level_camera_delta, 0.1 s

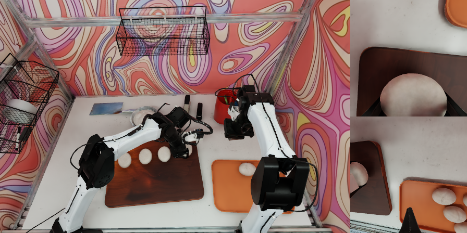R 194 683 442, -18 98 12, 98 18 0, 0. L 9 793 455, 34 94 8, 19 1 -98, 67. Camera 854, -3 78 63, 100 4 0

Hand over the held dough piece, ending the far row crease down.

R502520498494498491500 L498509494496500503459
